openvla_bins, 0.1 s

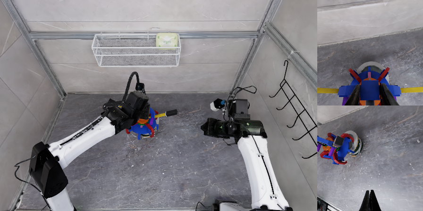R 191 95 758, -43 9 90, 89 22 41, 0. L -79 -1 836, 13 -25 96, 98 16 -9, 28. Camera 885, 0 -65 -76

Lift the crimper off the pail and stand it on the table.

128 128 128 128 128 128 0 128 134 122 129 135 136 47
